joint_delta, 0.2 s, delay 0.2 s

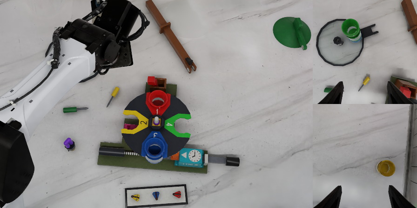R joints -54 70 54 -60 -31 -58, 210 -438 147, 54 14 -83, 18 -98 -6, 72. L joints -29 114 99 -52 -19 -35, 436 121 142, 48 9 -87, 16 -99 -1, 65. Camera -10 16 853, 41 -1 -91, -1 -100 1

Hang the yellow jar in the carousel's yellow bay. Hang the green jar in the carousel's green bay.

R516558469652591630501 L586542564535570641501
